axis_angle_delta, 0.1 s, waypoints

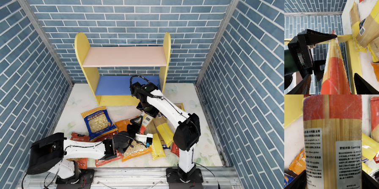R 311 -114 194, 19 -15 -97, -56 -83 2, 81. L 239 -61 206, 84 -53 -12, -9 8 -99, 74. Camera -123 -65 881, 64 -1 -77, -1 -100 0

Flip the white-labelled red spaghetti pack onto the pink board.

right position: 0.0 0.0 0.0; rotation: -0.33 0.22 0.92 0.9; gripper: 4.1
left position: 0.4 -0.4 -0.7; rotation: 0.46 0.21 -0.86 1.4; gripper: 3.5
